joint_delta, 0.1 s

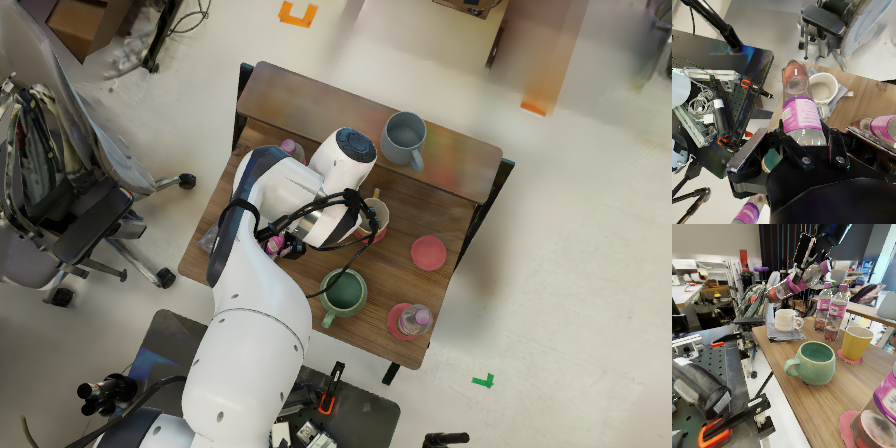R joints -8 27 12 -102 12 107 66, 553 95 241, -36 28 -89, 88 42 -23, 60. Camera 391 -90 1264, 22 10 -97, 40 -91 0

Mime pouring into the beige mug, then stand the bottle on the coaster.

R513456473459420554511459
